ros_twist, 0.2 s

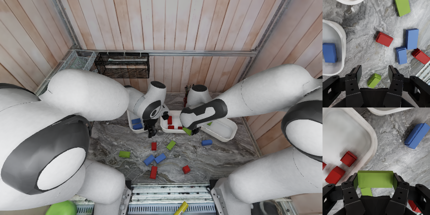R 322 -117 112, -8 1 -100, -78 -62 6, 60. L 285 128 153, -16 20 -97, -90 -44 6, 50. Camera -125 58 879, 63 -1 -77, -1 -100 0

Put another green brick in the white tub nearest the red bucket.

right_twist: {linear: {x: 0.085, y: -0.265, z: -0.002}, angular: {x: -0.10, y: 0.06, z: 0.51}}
right_gripper: {position: 0.020}
left_twist: {linear: {x: -0.235, y: -0.175, z: -0.029}, angular: {x: 0.10, y: -0.08, z: 0.25}}
left_gripper: {position: 0.050}
